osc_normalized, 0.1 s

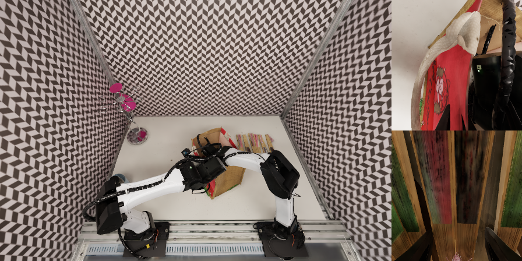R 279 -19 19, 12 10 -99, 32 -94 -6, 62. L 237 44 193, 69 -10 -71, 42 -75 52, 12. Camera -114 70 872, 64 1 -77, 0 -100 -1

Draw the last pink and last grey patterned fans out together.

[-0.001, 0.004, 0.001, 0.004, 0.001, 0.000, -0.21, 0.000, 0.000, 0.000, 0.000, 0.000, 0.000, 1.00]
